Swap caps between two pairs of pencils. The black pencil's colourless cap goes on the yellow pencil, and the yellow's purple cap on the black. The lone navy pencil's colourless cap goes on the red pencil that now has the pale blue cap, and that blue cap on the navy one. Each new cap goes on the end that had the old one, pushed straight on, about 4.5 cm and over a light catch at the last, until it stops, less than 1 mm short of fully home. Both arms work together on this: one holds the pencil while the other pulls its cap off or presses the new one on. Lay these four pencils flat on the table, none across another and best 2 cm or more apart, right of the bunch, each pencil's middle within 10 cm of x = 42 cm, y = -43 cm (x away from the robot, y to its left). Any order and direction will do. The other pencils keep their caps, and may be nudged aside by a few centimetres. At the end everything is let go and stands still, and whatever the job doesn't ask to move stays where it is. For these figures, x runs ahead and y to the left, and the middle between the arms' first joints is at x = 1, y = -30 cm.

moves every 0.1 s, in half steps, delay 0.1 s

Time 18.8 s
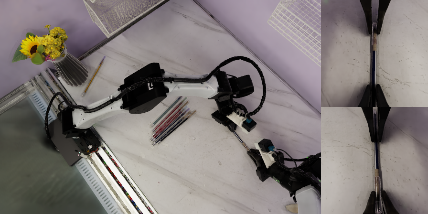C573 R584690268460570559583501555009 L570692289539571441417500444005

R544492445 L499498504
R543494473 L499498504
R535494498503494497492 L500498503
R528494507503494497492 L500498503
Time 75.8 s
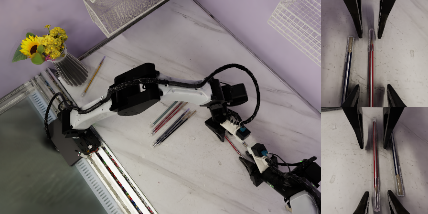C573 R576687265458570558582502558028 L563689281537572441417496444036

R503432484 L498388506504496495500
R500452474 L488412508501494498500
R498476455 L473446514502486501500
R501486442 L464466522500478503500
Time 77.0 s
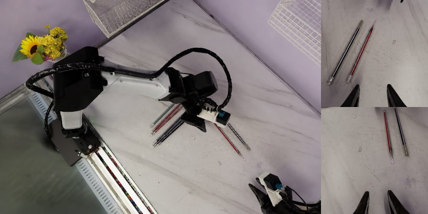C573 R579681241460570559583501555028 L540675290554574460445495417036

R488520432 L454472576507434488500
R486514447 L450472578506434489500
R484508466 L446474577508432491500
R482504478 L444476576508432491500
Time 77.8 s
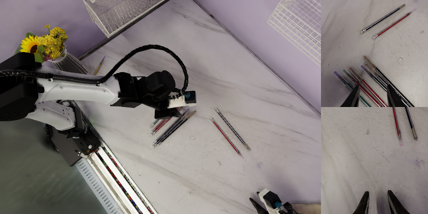C573 R579684231461571559582498557028 L518673304567574497497498400036

R486498489496500505500 L425486574506432492500
R491496492 L421490573507432495500
R497498495 L418496573505430497500
L412504571506430499500
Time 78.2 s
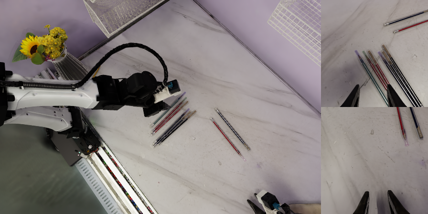C573 R577684230459571558582500557028 L506671311567572516524499403036

L406512569504430501500
L402516568504430501500
L426512554504446501500
L426512554504446501500
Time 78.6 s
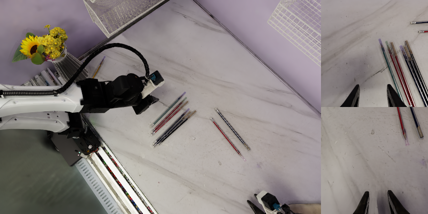C573 R577684230459571558582500557028 L494672317560572534550499413036

L421514554504444501500
L431512547506454502500
L424514549506450502500
L419516553506446502500
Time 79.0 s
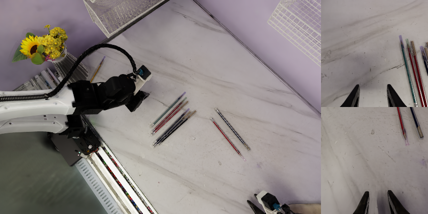C573 R577684230459571558582500557028 L486674322552572545566499424036

L430514546506454502500
L424516547506450502500
L419516550506446502500
L407522559506438502500
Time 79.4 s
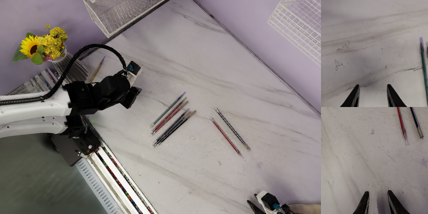C573 R577684230459571558582500557028 L477676327543573554579499438036

L401522562506436502500
L404522562507436503500
L406520563507436503500
L412516565507436503500
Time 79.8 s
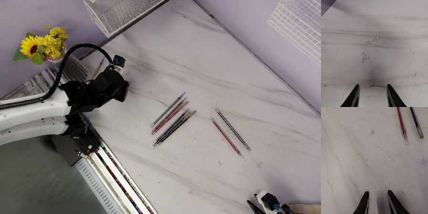C573 R577684230459571558582500557028 L465681335525574563593500462036

L418512567509436502500
L425508568512440502500
L437500565514446498500
L450492560515454497500
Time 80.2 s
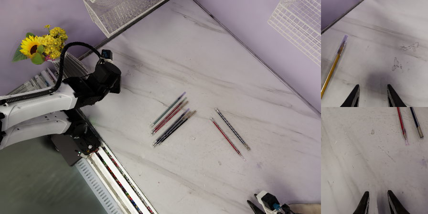C573 R577684230459571558582500557028 L453686342504577564599503490036

L461482556518460497500
L469478552518464497500
L473474550517468498500
L475474547517470498500
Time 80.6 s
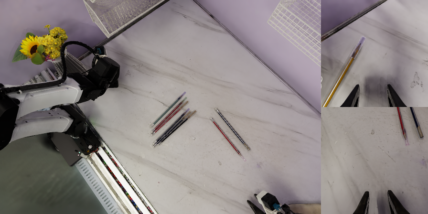C573 R577684230459571558582500557028 L448688347494577564600503505036

L475476541517474501500
L476478537516476503500
L475480534514476501500
L474478536514476501500
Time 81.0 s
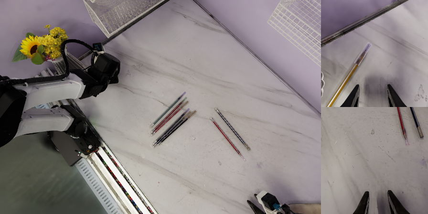C573 R577684230459571558582501557028 L447688350489576564599503513036

L475478534514476501500
L477478528513480503500
L481480523513484503500
L482480522513486503500
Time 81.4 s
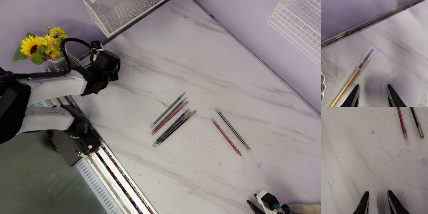C573 R577684230459571558582501557028 L446688353487576564598502518036

L482480519513488503500
L482480519512488504500
L482480516512488504500
L486482514510490503500
